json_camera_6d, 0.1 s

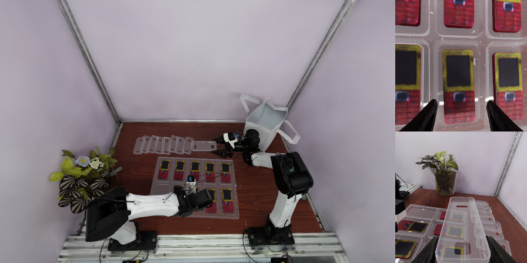R 81 74 850, -100 0 -1, -1 -84 55, 54. L -22 331 827, 11 22 97, 99 -2 -11, 62. Camera 903, 3 -65 -76
{"right": {"position": [0.081, 0.074, 0.850], "rotation": [0.009, -0.548, -0.837, -0.010, -0.837, 0.548], "gripper": 0.054}, "left": {"position": [-0.022, 0.331, 0.827], "rotation": [0.005, -0.976, 0.217, 0.994, -0.019, -0.108], "gripper": 0.062}}

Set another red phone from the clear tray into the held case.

{"right": {"position": [0.089, 0.066, 0.839], "rotation": [0.018, -0.567, -0.823, -0.011, -0.824, 0.567], "gripper": 0.013}, "left": {"position": [-0.025, 0.331, 0.835], "rotation": [-0.020, -0.982, 0.188, 0.998, -0.032, -0.062], "gripper": 0.062}}
